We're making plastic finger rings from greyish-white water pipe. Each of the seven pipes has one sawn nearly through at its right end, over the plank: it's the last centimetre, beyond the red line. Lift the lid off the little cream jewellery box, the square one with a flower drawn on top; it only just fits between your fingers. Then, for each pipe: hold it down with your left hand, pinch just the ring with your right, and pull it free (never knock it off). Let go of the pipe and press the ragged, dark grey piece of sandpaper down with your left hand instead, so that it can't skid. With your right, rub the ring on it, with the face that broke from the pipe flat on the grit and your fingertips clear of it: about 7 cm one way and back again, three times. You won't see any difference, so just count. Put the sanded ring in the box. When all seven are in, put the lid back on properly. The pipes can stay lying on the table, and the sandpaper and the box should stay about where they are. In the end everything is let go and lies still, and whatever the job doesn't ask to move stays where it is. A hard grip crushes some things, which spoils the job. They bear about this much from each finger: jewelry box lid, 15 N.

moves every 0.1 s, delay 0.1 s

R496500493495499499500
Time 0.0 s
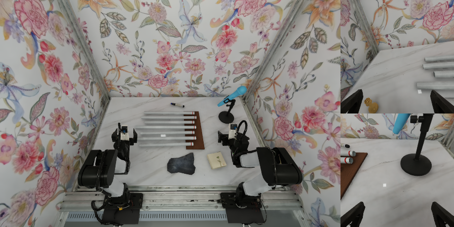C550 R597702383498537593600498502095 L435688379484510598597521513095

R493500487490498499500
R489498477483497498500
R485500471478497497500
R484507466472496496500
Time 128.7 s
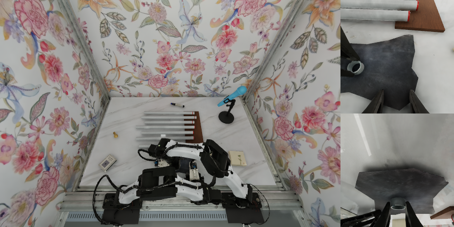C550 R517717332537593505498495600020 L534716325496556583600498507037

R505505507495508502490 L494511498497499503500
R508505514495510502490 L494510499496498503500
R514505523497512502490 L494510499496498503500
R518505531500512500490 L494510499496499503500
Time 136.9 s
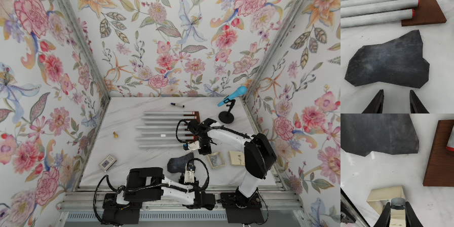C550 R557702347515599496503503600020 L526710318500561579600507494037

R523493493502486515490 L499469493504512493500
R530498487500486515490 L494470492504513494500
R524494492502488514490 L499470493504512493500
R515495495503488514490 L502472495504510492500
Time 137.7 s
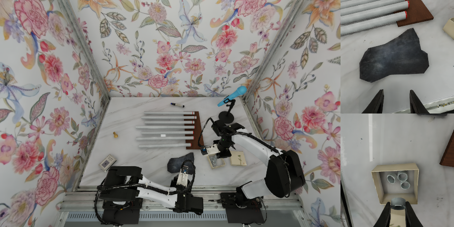C550 R574702341499600496485504599020 L519705314515562577597506476037

R503497498503494508490 L505477499504504493500
R502497498503495508490 L505478499504504493500
R502497497503495507490 L504479499504503493500
R503497497503496507490 L504478500503503493500
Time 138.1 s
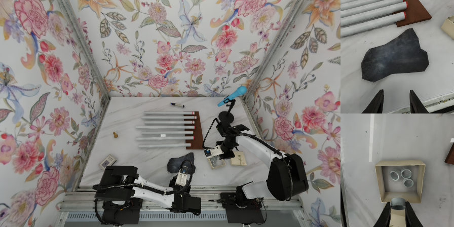C550 R577702340495600496481503598020 L518704314517562577596507473037

R502497497503496507490 L504478500503503492500
R500496498503497506490 L505478500504503492500
R497496500503498505490 L506479501504502492500
R495495501503498505490 L508480501504502493500
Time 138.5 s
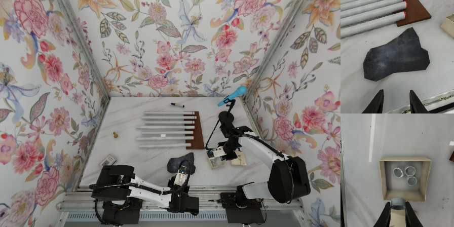C550 R579703339493600495478503598020 L517703313519562576596507471037

R495495501503499505490 L508480501504501493500
R496495501503500505490 L507480501504501493500
R496496501503500504490 L506482501504500493500
R497496500502500503490 L505485502504500495500
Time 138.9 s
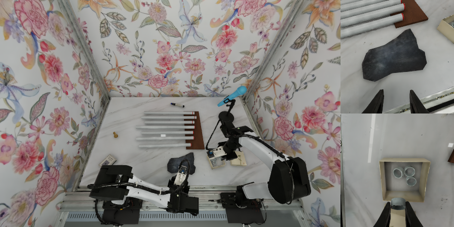C550 R579702339491600496477501597020 L518701313521562576595504470037

R497498500 L503491503503500497500
L502495502
L502497501
L501498501
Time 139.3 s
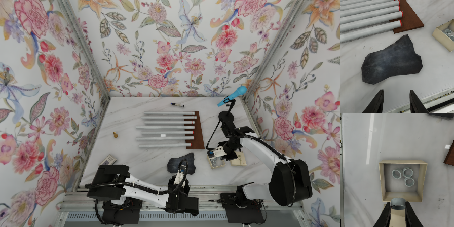C550 R578702339489599498477500597020 L519699313524559577595502470037

hold
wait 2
R501505500 L500499506500502500500
R500511500 L500499512499504501500
R500517499500499500490 L499500520499507502500
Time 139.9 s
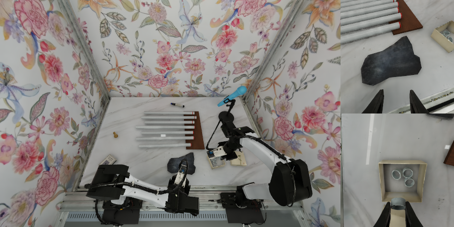C550 R578702339489599498477499597020 L519698313524558578595502469037

R500521500 L497503525498510503500
R500523502 L499506528497514504500
R499523503501498500490 L503506528496517504500
R499521505 L508504530496520504500
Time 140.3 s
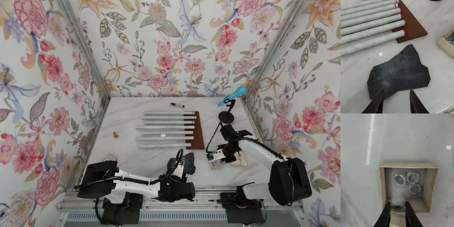C550 R578708338489599497476500597020 L516696324527558577593503465037

R499519505 L511504530496523504500
R499513505 L512503530496525503500
R499507504 L513503530496526503500
R499503503500499500514 L514502530496528502500
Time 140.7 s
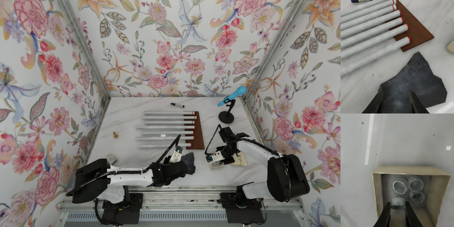C550 R578713338489599498475499597020 L514696338533562571588506454037

R500502502500499500508 L515501531496529501500
R500493501499499500506 L517500531496529501500
R500484501 L520498532497530500500
R500485501 L523496519498525498500
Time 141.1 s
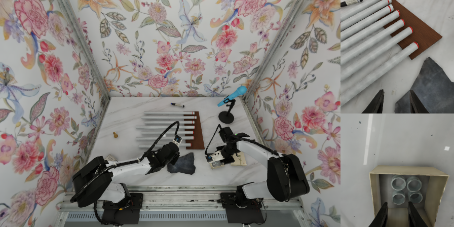C550 R578713339488599498475499597028 L512698352541567562579508439037

R500475501 L521495520498525497500
R500469498 L520495523498525497500
R501472498 L517496519498520497500
R497474508499502502500 L513498522497520498500
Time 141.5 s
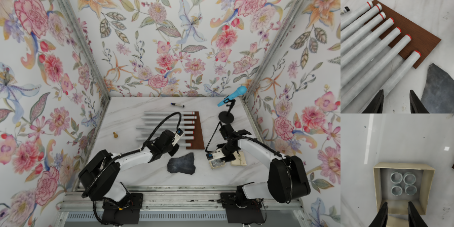C550 R577707340488599499474498597028 L514696362549568554568508427037

R494478516498503504500 L513500522496523499500
R494483515498503504500 L513501517496520499500
R491487522498503506500 L510502518496519499500
R489489526497504507500 L510503515495520499500
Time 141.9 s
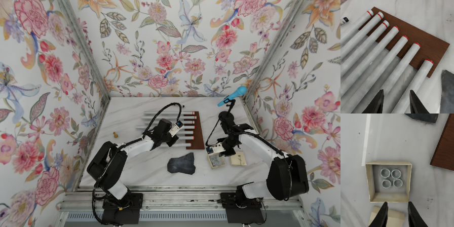C550 R576701345485599500476496597028 L514695372554570547558509419037

R488490529497504507500 L512503516495519499500
R486490535499504508505 L507503519495518499500
R485491535499505509505 L507505515495518499500
R484492539498505510500 L508505516494519498500
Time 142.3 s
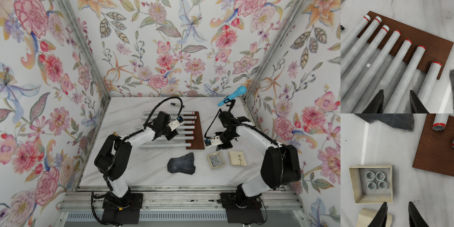C550 R572698355478598500478496598031 L515694381558572539547509412037

R484493542498506511500 L507506516494518498500
R483494543498506511500 L507507515494518498500
R482494542498507511500 L507507514494518498500
R486495529498506509500 L507507506494515498500
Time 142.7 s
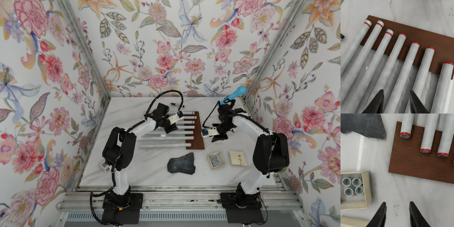C550 R568697369469595500483494598032 L515694390560573531536509407037

R486496529498506509500 L506508506493514498500
R485497533498506510500 L506508506493514498500
R483498543499507511500 L506508513493515497500
R487499533498506509500 L505509507493513497500
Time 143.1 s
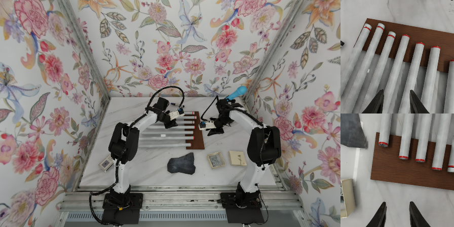C550 R563697379461592502487493599032 L515694397561575524526510404037

R487500532498506509500 L504511505492513497500
R485499535499506510500 L505511505492513497500
R483500542499506511500 L506511511492514496500
R482504543498507511500 L504514511492513497500
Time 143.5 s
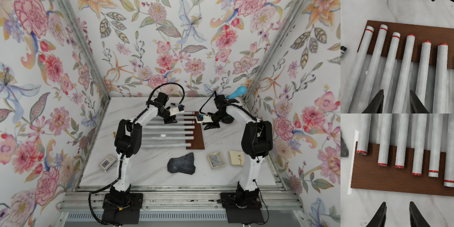C550 R560697389455589503491492599032 L515694402561577519518509402037

R482506543498507511500 L502517509491513497500
R484505536497506510500 L503517503490512497500
R486507531498505509500 L504519500490511496500
R487507524498505508500 L504520496490510496500
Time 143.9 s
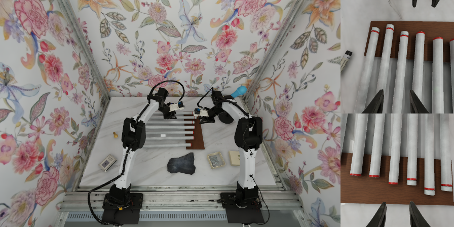C550 R554700403446584506496491599032 L515695411561578513508510401037

R489508520497504507500 L504520494490508496500
R491507517498504506500 L504519493490507495500
R492509513498503505500 L504519491491505495500
R494510507498502504500 L504519491491504494500
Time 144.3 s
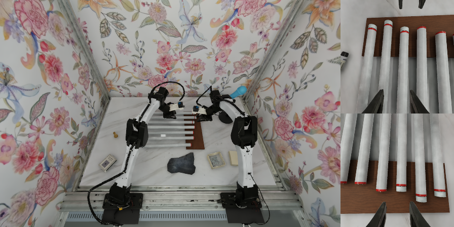C550 R552702409442582506500492600032 L514699413560579508502508400037

R494511506499502503500 L505519491492503494500
R495511506 L505521491492503494500
R495513504 L505524492492502494500
R495516502 L506522494493502493500
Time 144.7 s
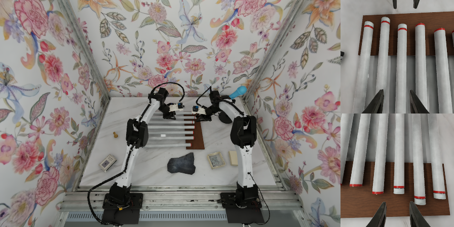C550 R551704410441581507500491600032 L514701412560580506501507400037

R495516501497501501500 L507519495494502493500
R495512501498501501500 L507513496495502493500
R496510501498501501500 L507511496495502493500
R496508501498501501500 L507511495494502493500
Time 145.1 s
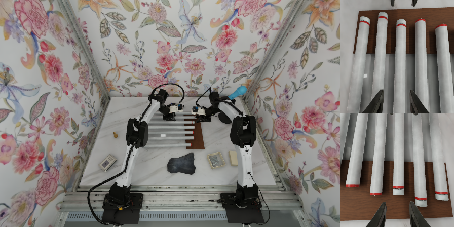C550 R551706410441581507501491600032 L514703412560580505501506400037

R497508501498501501500 L507511495494502493500
R497508501497501501500 L507511495494502493500
R498507501498501501500 L506510495495502493500
R498504501 L505507496496501495500
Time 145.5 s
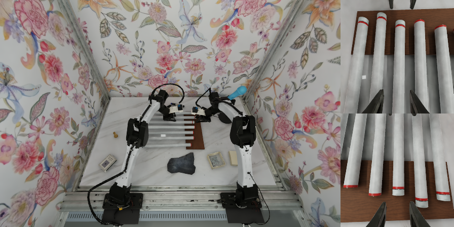C550 R551708410441581507501493600032 L514705412562579503500504400037

R498498501 L504502497497501496500
R498496501 L503500499
R499497501 L502499500
R499497501 L501497501
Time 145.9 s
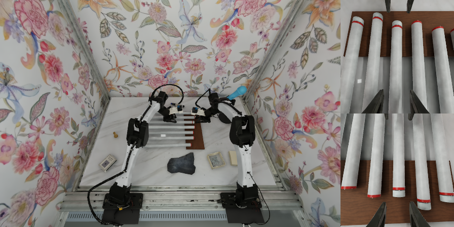C550 R551709410441580506502494600032 L516707411565576499499500400037

R499497500 L500494501
R499497500 L499495500
R499497500 L499498499
R499497500 L499498499
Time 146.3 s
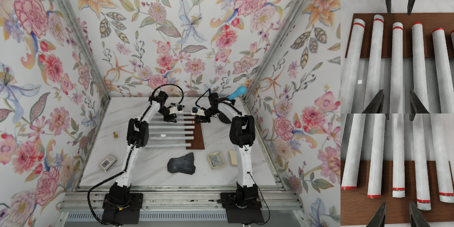C550 R551709411441580506502494600032 L516706411565576500499501400037

R499497500 L499498499
R500497501 L499498500
R500498501
R500498501
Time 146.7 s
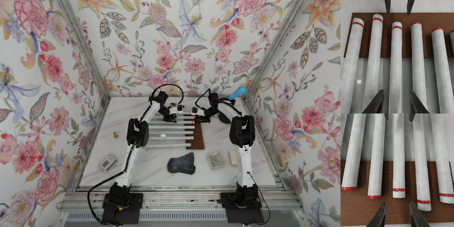C550 R551708411441580506502494600032 L516707411565576499499500400037

R500498501 L499498501
R500498501 L499498501
R500498501 L500498501
R500498501 L500498501
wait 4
R500503500 L499504501
R499507500 L498509502501500501500
R499511501 L498514502
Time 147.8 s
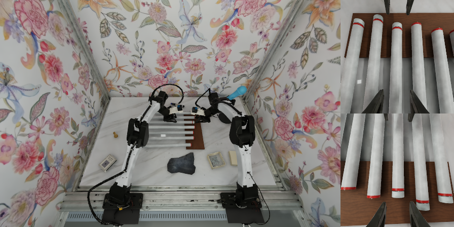C550 R551708411441580507502493600032 L516706411565576499499500400037

R498515501 L498518502
R499518499 L498519501
R498519498497500500500 L499517502
R498521496496500500500 L499516502
